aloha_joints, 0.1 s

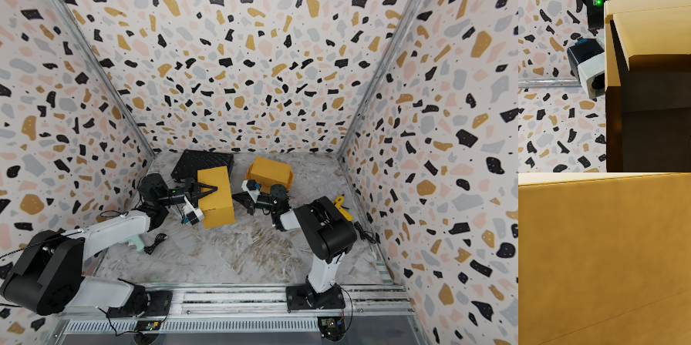R joints 23 105 38 66 -52 2, 328 -17 172, 25 97 -3, 97 -25 -4, 0. L joints -18 86 41 43 62 91, 308 50 254, 20 -98 -1, -1 1 -100, 2. Camera -62 -91 791, 64 -3 -77, -3 -100 2
[-0.311, 1.505, 0.714, 0.746, 1.076, 1.594, 0.02, 0.407, 1.835, 0.658, 1.151, -0.904, 0.035, 0.00]

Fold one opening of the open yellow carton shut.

[-0.317, 1.505, 0.714, 0.740, 1.076, 1.594, 0.00, 0.407, 1.832, 0.657, 1.159, -0.913, 0.038, 0.00]
